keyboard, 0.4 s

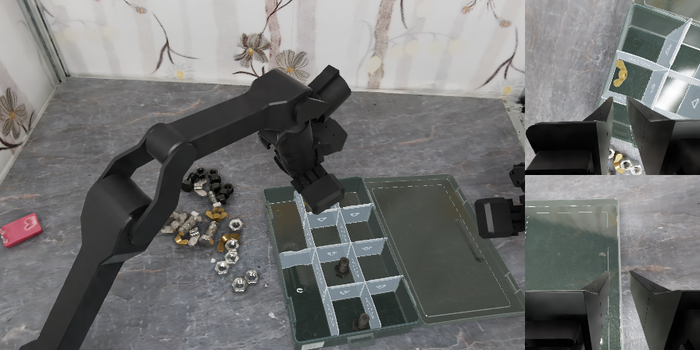R 416 636 434, -20 85 48, 98 14 16, 22. L 75 614 500, 19 97 18, 49 7 -87, 15. Camera 701, 0 76 64, 100 0 0

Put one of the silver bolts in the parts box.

L> a114 f7 s27 k10 q29 j4
